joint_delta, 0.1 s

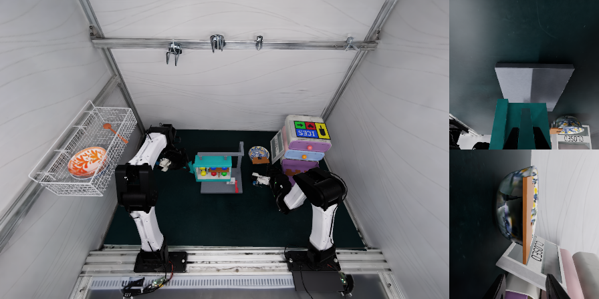R joints 22 117 28 76 17 -86, 421 -189 63, 97 8 -22, 22 2 98, 38. L joints -2 111 97 -76 25 -91, 364 228 145, -1 -42 -91, 100 0 -2, 10. Camera -125 64 865, 64 -2 -76, -1 -100 1

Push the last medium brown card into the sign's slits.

R493531533509490493495 L500500500500500500490
